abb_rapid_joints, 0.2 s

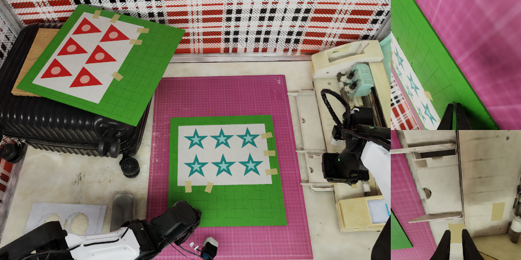R joints -7 95 65 -58 2 -4, 291 -349 81, 2 -4 -100, -8 -100 3, 17. L joints -58 92 28 16 -8 81, 206 19 19, 46 -47 -75, -53 53 -66, 3. Camera 9 -13 902, 46 4 -89, 1 -100 -4
T_ROB_R: MoveAbsJ [-7.5,94.7,64.9,-58.4,1.6,-4.0], vmax, fine, tool0;
T_ROB_R: g_MoveTo 17.0;
T_ROB_L: MoveAbsJ [-57.5,92.2,27.6,15.6,-8.4,80.7], vmax, fine, tool0;
T_ROB_L: g_MoveTo 3.3;

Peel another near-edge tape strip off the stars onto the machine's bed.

T_ROB_R: MoveAbsJ [-15.7,97.5,65.8,-58.1,0.2,-16.8], vmax, fine, tool0;
T_ROB_R: g_MoveTo 1.8;
T_ROB_L: MoveAbsJ [-57.6,92.5,27.6,14.5,-8.7,80.8], vmax, fine, tool0;
T_ROB_L: g_MoveTo 2.9;
